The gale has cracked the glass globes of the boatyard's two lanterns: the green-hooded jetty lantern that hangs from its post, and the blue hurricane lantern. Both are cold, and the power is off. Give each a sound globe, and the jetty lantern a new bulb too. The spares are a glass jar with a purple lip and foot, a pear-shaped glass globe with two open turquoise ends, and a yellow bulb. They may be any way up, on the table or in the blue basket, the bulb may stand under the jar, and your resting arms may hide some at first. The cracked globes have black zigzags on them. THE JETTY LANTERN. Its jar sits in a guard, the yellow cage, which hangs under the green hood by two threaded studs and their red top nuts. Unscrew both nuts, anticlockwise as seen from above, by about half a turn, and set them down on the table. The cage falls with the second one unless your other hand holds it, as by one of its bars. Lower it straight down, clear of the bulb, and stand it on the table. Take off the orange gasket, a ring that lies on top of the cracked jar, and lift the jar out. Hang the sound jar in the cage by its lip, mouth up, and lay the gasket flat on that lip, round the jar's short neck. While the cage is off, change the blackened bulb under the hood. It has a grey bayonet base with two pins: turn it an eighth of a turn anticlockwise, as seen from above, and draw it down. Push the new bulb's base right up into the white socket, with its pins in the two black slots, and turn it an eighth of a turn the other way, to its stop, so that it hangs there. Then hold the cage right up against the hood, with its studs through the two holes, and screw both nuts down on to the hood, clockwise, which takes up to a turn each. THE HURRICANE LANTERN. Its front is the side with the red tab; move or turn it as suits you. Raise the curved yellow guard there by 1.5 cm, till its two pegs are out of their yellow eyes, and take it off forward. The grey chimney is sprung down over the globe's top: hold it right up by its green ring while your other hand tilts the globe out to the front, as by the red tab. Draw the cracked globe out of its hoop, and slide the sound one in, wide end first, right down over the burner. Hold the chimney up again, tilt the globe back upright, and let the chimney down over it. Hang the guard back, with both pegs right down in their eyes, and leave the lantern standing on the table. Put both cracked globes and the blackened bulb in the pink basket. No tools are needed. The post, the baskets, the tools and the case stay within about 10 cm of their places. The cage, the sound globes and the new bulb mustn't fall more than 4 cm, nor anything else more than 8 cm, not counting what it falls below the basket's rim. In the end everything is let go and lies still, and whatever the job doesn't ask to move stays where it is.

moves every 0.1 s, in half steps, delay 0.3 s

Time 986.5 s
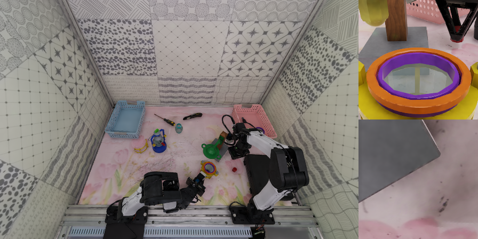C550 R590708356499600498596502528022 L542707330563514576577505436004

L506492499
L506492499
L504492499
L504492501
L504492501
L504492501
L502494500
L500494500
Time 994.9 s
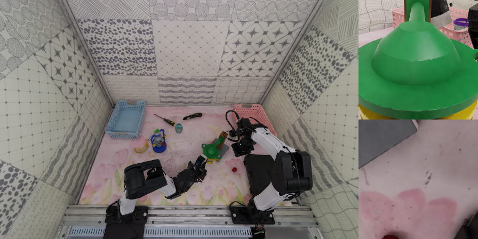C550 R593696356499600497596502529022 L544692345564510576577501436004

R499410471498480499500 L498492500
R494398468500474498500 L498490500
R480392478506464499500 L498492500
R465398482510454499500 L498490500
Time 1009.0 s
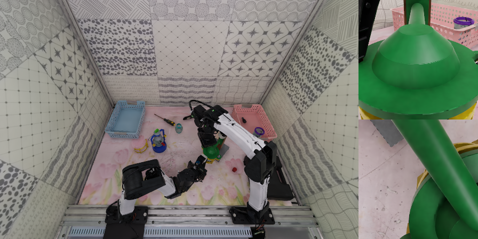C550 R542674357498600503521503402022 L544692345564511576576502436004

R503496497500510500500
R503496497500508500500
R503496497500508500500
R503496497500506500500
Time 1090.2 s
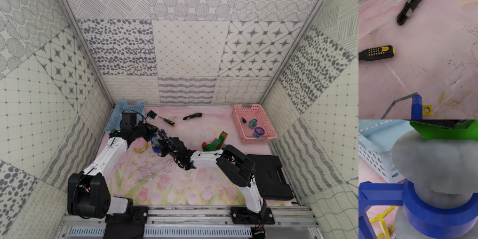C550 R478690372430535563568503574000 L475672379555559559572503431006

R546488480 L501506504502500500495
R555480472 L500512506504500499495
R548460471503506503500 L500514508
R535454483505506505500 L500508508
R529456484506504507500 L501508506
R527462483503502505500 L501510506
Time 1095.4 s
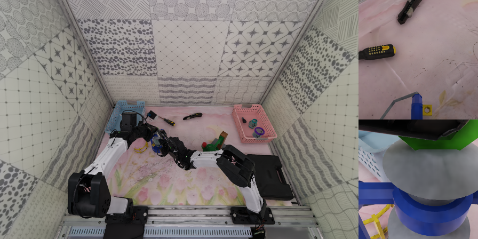C550 R481692372433537564570502572000 L475673379555559559572502431006

R521462486505502505500 L499514504
R520472482 L501516504
R521478478 L500518502
R519476479 L500518502
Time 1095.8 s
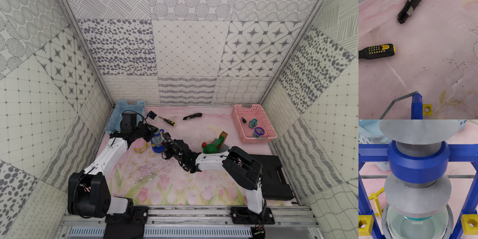C550 R486689369433536565570502572000 L475674379555559559572502431006

R515476480500500502500 L500518502502500500495
R515480478 L500516502
R515482478 L500516502
R513486478 L500518500
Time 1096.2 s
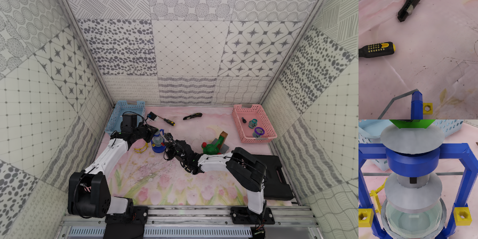C550 R488688367433536565570501571000 L475676379555559560572503431006

R510488483 L500516500
R507488488 L500514502
R506490490 L500512502
R506490490 L500512502
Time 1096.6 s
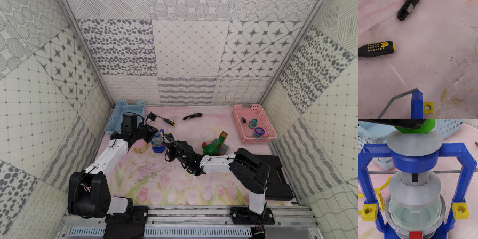C550 R490687365433536565570502571000 L475676379555559560572503431006

R506490490 L500510502
R504490493 L500510502
R503494495 L500510502
L500510502
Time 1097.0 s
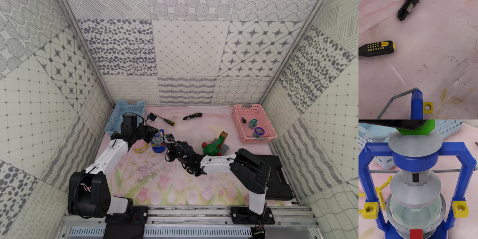C550 R490686364433536565570502571000 L474676379555559560573503431006

R501506498 L500510502
R501506498 L500510502
R500504500 L500510502
L500510502
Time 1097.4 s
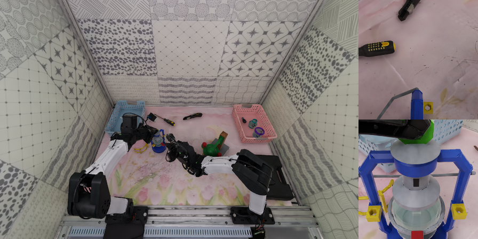C550 R490685364433535565570502571000 L474676379555558560573503431006

L500510502
L500510502
L500510502
R520478499500502500521 L500510502498502500519
R541456498500504500521 L500510502498502500519
R559434497498508500514 L502508501498502500515
R548440502500508502500 L501494506
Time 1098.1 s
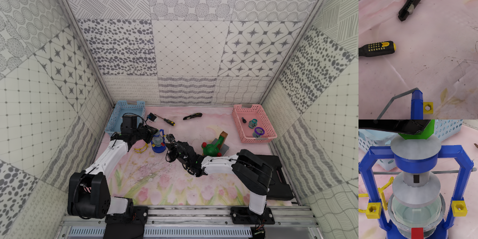C550 R491685364433536565570502571007 L474677379554558560573503432009

R551448506498510499522 L501494506
R558466502494510493521 L501494506
R568466499494512491511 L501494504
R554470501496510493500 L501494504
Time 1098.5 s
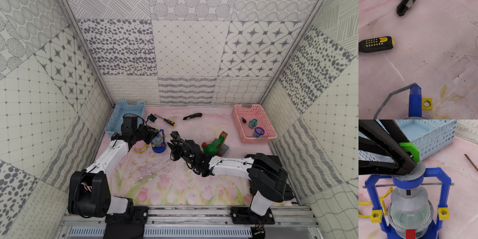C550 R497673362433533567571503570031 L474679379554559559572503431023

R554464503497510495522 L483480492502498500500
R556468502494512493522 L466468480504496501500
R566458500494512493511 L452454467505494503500
R552462503495510495500 L458454472507496502500
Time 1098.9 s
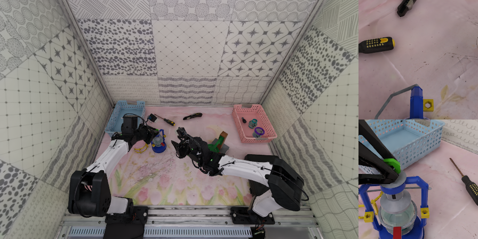C550 R505665360436534569574503567052 L474679379554559559572503431024

R552456503497510495522 L466462463511490501500
R552454503495512495522 L469474458510484499500
R560440501497512495511 L460484448510476499500
R549440504500510498500 L464486464508478500500
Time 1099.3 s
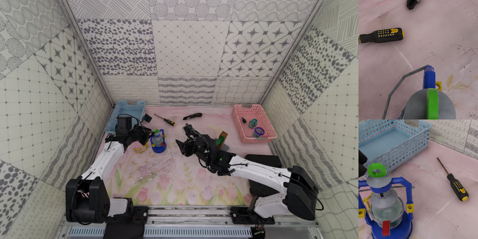C550 R513658359440537571577502564073 L467675375551560561575504434024

R531458509500508500500 L459498467510468498500
R513486509 L456512464510458498500
R505502511 L451526463512450497500
R503498512 L451520477517444496500
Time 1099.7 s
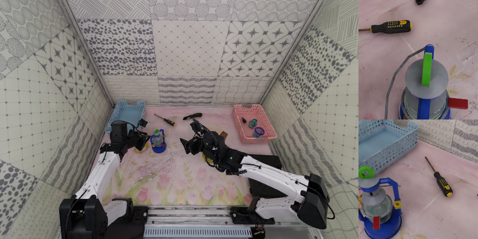C550 R520650357443537573579502561085 L463675368545559567581506441024

R502494514 L453520495521442495500
R502492514 L457524503521442495500
R499492513 L459522508523440494500
R496494509 L458518515527438493500
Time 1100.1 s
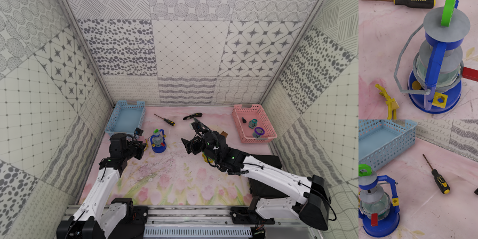C550 R521651357444539573579502561085 L457685359528560575592506461024

R497500505 L459520517529438491500
R499504502 L457520519531436490500
L455520520531436490500
L459514519529440491500
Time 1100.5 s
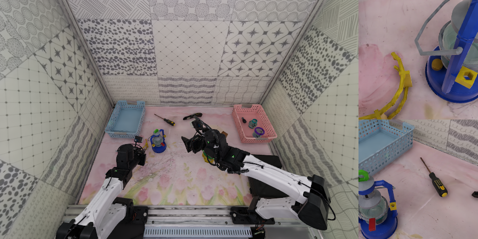C550 R521650358444539573580502560085 L454696357509558581598507483024

L464492522531450490500
L472484520528462489500
L479482516526470489500
L488492509518476491500
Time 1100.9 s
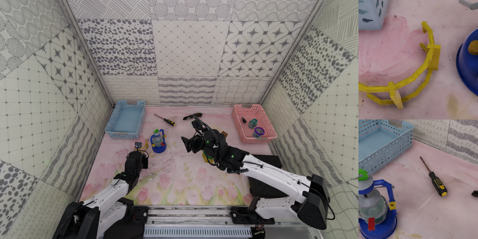C550 R521650359444539573580502560085 L450707356489557581599509507024

L491494506515482492500
L491492506515484492500
L491492504513486493500
L494496501511486495500
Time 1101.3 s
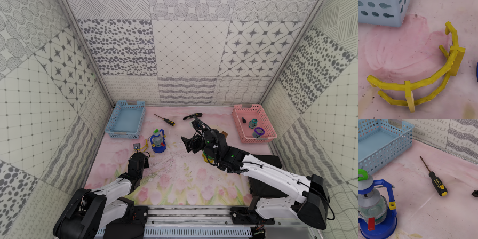C550 R521650359444539573580502560085 L449709357482555582598507517024

L496498501511488495500
L494498501511488495500
L492492502511490495500
L493482504513490495500
